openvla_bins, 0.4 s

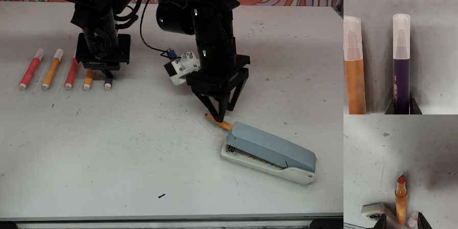R 94 -7 527, 20 81 56, 65 -54 54, 36. L -136 -94 640, -6 42 91, 100 1 5, 15. Camera 411, 3 -70 -71

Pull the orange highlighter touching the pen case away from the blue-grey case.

130 143 140 117 135 121 89 128 127 127 128 128 128 92
